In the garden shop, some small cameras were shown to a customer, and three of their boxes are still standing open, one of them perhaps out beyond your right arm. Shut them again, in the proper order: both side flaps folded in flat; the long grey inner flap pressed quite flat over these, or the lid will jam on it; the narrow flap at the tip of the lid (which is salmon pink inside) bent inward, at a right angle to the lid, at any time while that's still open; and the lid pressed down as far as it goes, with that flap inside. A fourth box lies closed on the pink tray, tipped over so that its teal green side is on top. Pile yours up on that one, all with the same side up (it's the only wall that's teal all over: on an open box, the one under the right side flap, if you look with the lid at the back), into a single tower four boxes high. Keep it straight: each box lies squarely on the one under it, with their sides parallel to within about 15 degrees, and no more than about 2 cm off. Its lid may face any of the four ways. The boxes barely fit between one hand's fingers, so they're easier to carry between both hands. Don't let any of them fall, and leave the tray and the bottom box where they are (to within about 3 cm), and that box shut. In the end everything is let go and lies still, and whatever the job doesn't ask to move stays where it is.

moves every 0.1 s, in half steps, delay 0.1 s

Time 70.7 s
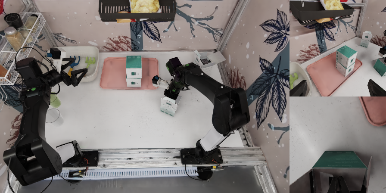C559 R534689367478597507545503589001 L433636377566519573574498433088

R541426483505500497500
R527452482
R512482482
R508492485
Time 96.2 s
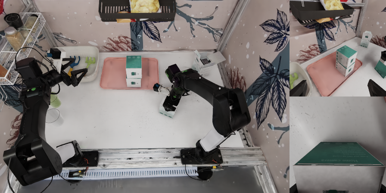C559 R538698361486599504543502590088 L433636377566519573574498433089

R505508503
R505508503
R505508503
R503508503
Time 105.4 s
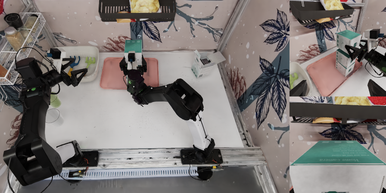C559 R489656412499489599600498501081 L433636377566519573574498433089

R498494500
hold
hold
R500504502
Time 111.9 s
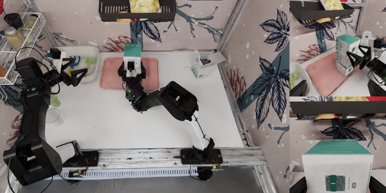C559 R487662406500485599600502500088 L433636377566519573574498433089

R500504502
R500504502
R500504502
R500504502
R500504502
R500504502
R500504502
R500504502
R500504502
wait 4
R502502476500502500500
R506500450
R515502430497500495500
R522496419494496492500
R550474436490494489500
R574462456489492487500
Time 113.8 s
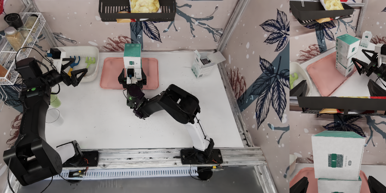C559 R488665397497489599600497503088 L433636377566519573574498433089

R579470472485492484500
R578484482483490484500
R577500486482488481500
R578510484478486478500
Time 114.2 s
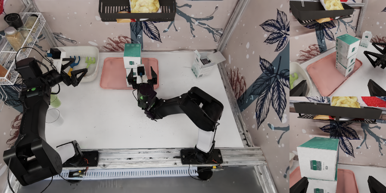C559 R501657391493494600600492506088 L433636377566519573574498433089

R579510486480486479500
R578508490480484481500
R576514491480484481500
R575520495480484481500
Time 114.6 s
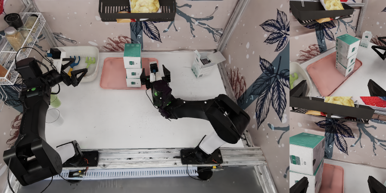C559 R516654390489501599598485511088 L433636377566519573574498433089

R575526497479482483500
R574530501479482483500
R574528501479482483500
R569526502482482481500
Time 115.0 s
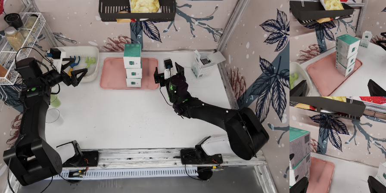C559 R531652392486508599597481515088 L433636377566519573574498433089

R564526501481480483500
R563528503483480484500
R563528505483480484500
R554520505485482484500
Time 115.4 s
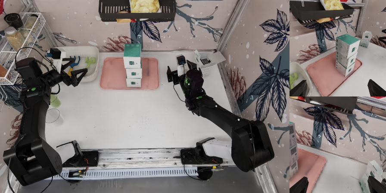C559 R546653394483515597595476520088 L433636377566519573574498433089

R553512511487482485500
R554498517491482486500
R562488523493484486500
R535496517494484490500
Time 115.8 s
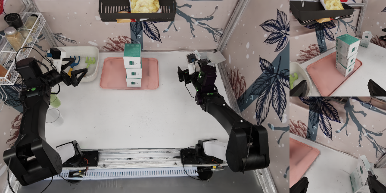C559 R559655397482523596593472524088 L433636377566519573574498433089

R532506522492486490500
R537508527490488489500
R559502539491492487500
R550498531492494490500
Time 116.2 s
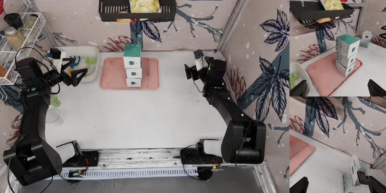C559 R568655402480527594591469529088 L433636377566519573574498433089

R541498528494494490500
R531500526494494492500
R532500528496496493500
R531500524495498495500
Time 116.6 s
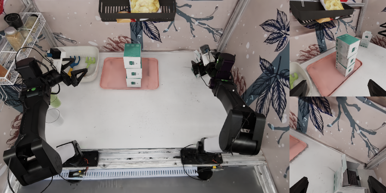C559 R576654407481531593589466530088 L433636377566519573574498433089

R524500520497498495500
R521498517
R517500514
R516500512497498497500
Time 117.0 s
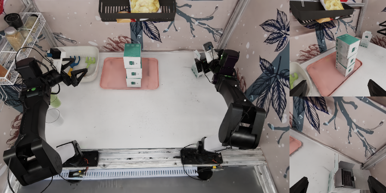C559 R581654411482532593589464530088 L433636377566519573574498433089

R512498509
R512498509
R514500510
R512502509499500498500
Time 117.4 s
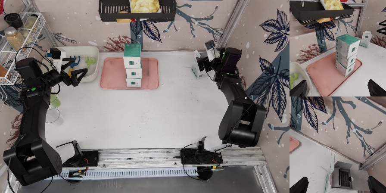C559 R583653412482533593588464530088 L433636377566519573574498433089

R508502508
R503502505
R503500503
R503500503
